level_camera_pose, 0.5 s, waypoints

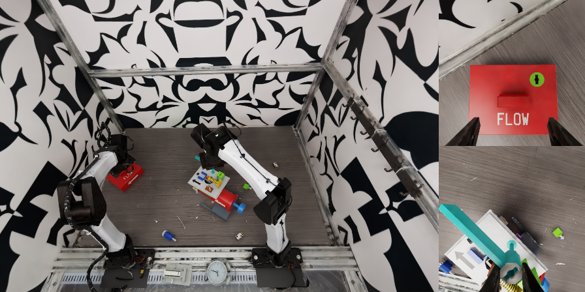R -43 679 441, -9 96 27, 96 1 27, 21. L -508 812 516, -42 87 27, 54 0 84, 71. Camera 921, -2 78 62, 100 2 0
R489670360491596527596501527021 L373703379458587527554500584071

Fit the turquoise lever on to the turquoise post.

R489671360491596527596501528000 L373703379458587527554500584072
